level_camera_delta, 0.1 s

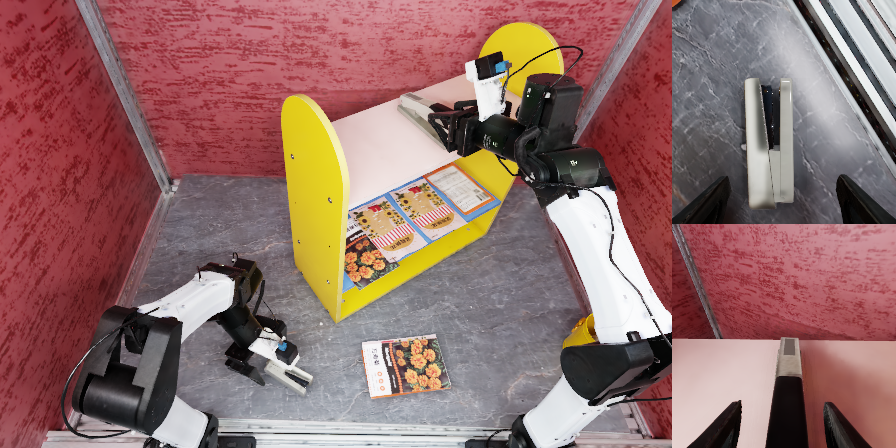R 205 403 591, -53 23 82, 84 0 54, 55. L -120 818 298, 41 86 -29, -51 -4 -86, 72. Camera 871, 1 77 64, 100 -2 0

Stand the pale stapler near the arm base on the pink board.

R525491465499500500501 L508531506503499500499
